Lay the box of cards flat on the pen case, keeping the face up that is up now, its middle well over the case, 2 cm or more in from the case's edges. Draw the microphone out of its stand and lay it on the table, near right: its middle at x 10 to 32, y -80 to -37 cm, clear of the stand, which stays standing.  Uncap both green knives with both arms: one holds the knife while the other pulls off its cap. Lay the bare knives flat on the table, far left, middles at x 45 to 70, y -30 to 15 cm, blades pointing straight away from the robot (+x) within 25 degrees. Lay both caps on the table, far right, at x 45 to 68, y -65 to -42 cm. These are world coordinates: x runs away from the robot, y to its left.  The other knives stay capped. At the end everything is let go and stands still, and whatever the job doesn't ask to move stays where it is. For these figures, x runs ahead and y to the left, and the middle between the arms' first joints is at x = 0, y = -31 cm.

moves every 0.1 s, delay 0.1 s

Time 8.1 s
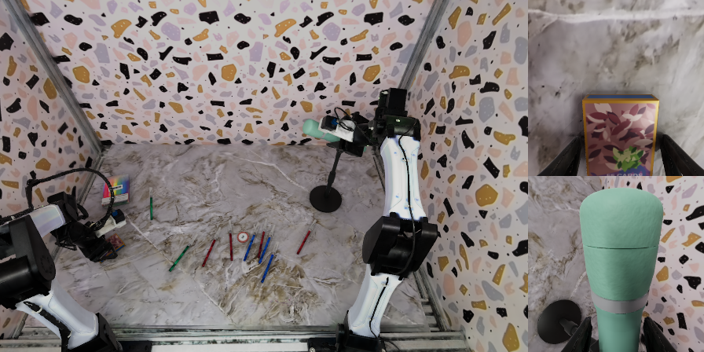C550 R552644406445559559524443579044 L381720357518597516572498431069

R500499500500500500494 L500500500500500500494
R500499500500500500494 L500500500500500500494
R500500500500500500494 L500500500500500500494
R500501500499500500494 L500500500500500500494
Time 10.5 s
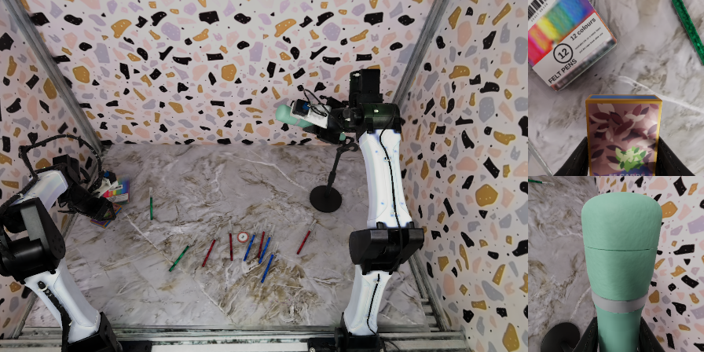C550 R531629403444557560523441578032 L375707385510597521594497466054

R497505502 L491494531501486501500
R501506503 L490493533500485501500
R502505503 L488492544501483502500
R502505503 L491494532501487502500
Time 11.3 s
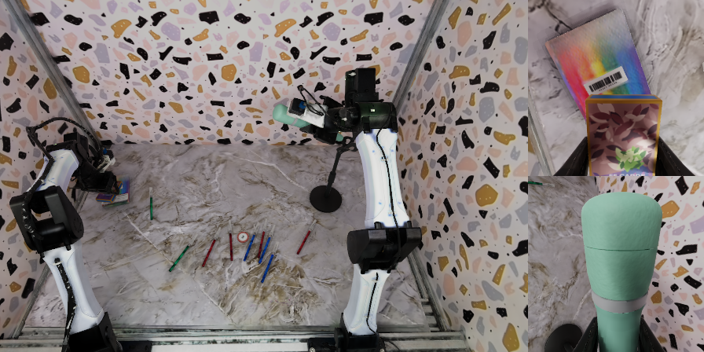C550 R530629403445558560524442578032 L370706408503597524600498492054

R501503502 L496504514499490501500
L497510506498493501500
L496512506499495501500
L495507507501497502500
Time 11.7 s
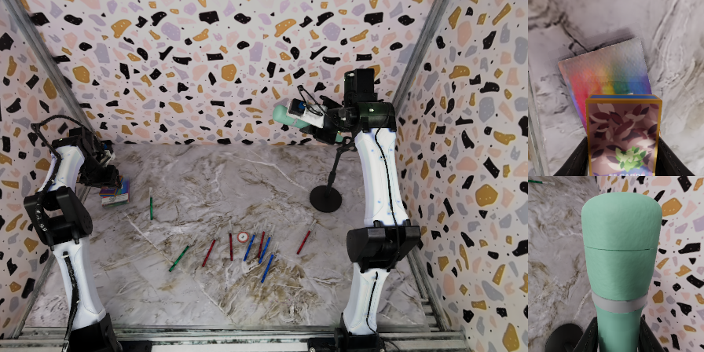C550 R530630404445559559524443579032 L370709411503598521600497499054

L496505508502498503500
L496502507503499503500
L496503507504499503500
L496505506503499503500
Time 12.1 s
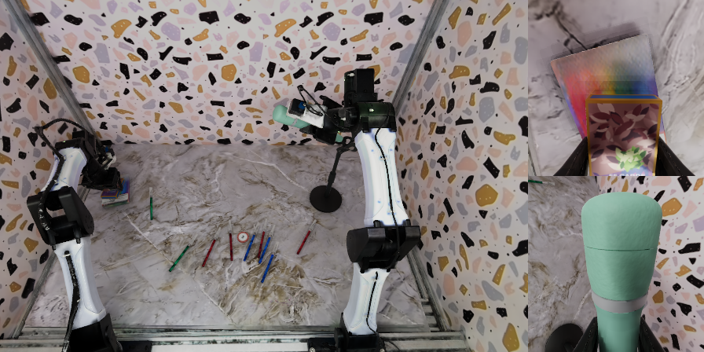C550 R530630404445559559524443579032 L369714411503598520600497501054

L496503507504499503500
L495499509505499503500
L496501507504499503500
L497500505503499503500
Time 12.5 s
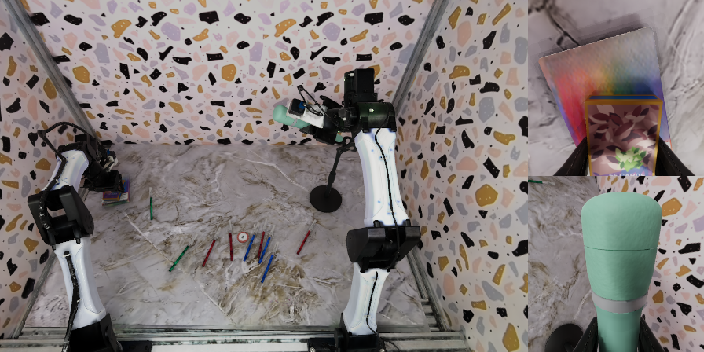C550 R530630404445559559524443579032 L369716411502598520600497501054

L497499504502499503500
L497499503502499502500
L497498503502499502500
L497498504502499502500
L497499503502499502500
L497498503502499502500
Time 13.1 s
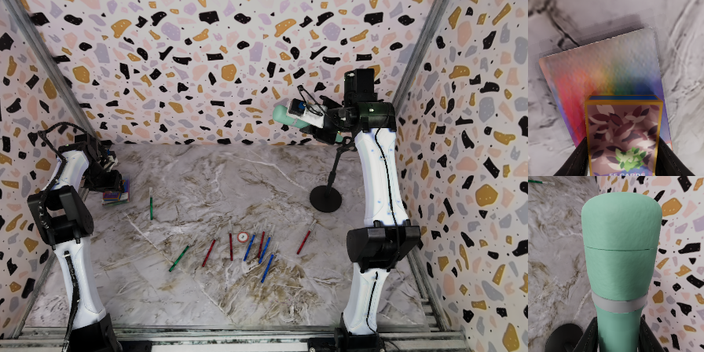C550 R530630404445559559524443579032 L369716412502598521600498501054

L497499503
L498499504
L498499503
L498499503502501501519
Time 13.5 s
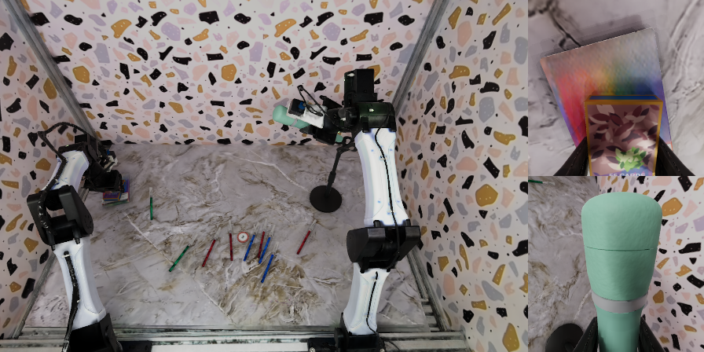C550 R530631404445559559524443579032 L369716412502598522600498502054

L498499503501501501519
L499497501501501501512
L500497498
L501497498
